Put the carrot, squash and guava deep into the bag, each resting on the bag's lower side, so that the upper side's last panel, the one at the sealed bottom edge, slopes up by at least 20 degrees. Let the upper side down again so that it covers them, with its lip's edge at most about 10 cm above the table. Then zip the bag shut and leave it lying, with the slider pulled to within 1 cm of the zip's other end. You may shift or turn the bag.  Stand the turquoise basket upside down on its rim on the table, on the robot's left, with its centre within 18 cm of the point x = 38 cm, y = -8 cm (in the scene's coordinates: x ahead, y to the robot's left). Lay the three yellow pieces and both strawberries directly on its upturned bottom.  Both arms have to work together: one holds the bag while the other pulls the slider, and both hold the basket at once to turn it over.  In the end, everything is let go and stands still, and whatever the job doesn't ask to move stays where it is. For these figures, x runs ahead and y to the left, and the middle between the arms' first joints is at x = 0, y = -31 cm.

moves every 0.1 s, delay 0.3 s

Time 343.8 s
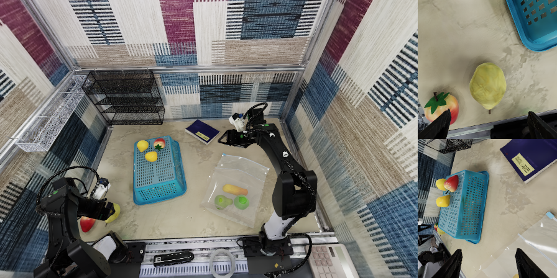C552 R517667377428563528569565532060 L390702306506598517598497481087

L494513511503499503500
L494512510503499502500
L496513508
L497512507
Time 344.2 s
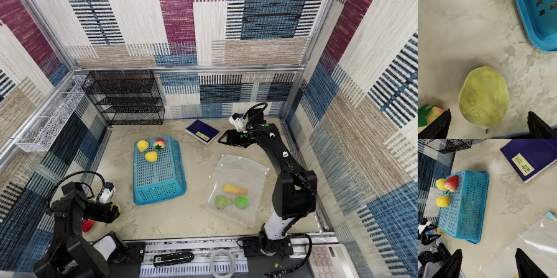C552 R517667377428563528569565532060 L390709308505598519598499481087

L497510507
L497509507
L498509507
L498509507
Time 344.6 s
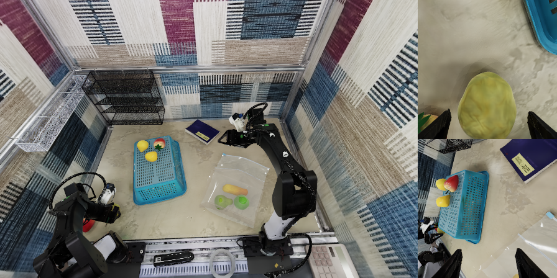C552 R517667377428563528569565532060 L389712308505598519598499481087

L499507506
L498504505
L499502505
L499501505
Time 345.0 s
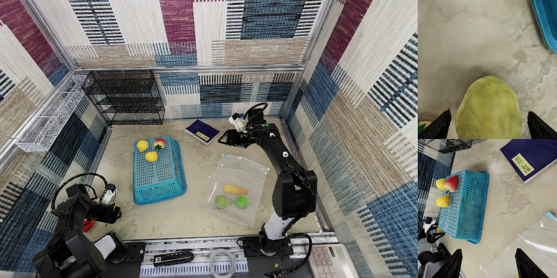C552 R517667377428563528569565532060 L389715309505598519598499481087

L499501504
L500501503
L500501503
L500501502
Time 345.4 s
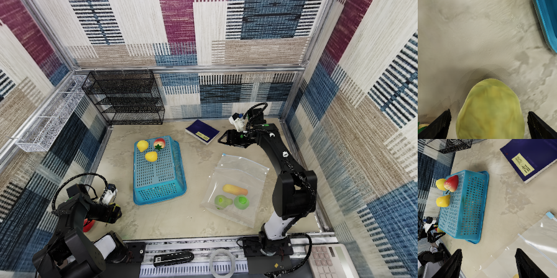C552 R517667377428563528569565532060 L389715309504598520598500481087

hold
hold
hold
hold
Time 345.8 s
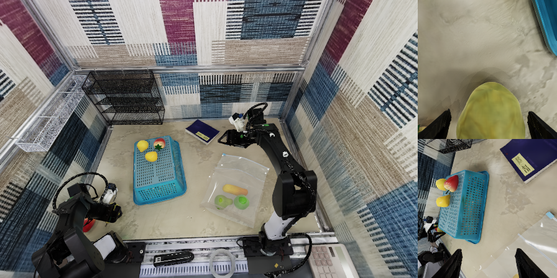C552 R517667377428563528569565532060 L389716310504598520598500481087

L500500499499500501495
L500500499499500501495
L499500499499500501492
L498500499500499501492
L498500499500500501492
